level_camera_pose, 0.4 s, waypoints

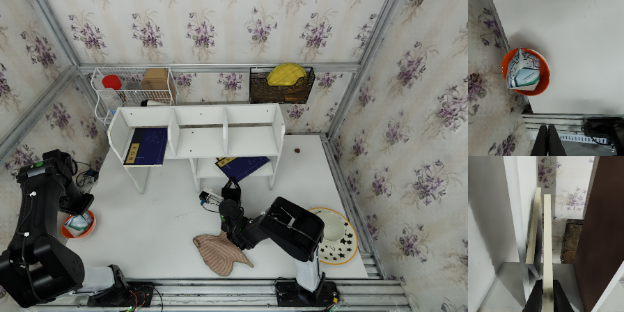R -5 716 490, 5 1 100, -4 -100 2, 8. L -506 681 344, -23 97 4, 95 24 -20, 0. Camera 864, 0 76 65, 100 0 0
R499679373505501600496400502008 L374670336477597504595524480000

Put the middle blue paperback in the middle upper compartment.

R490670341463506593493400503000
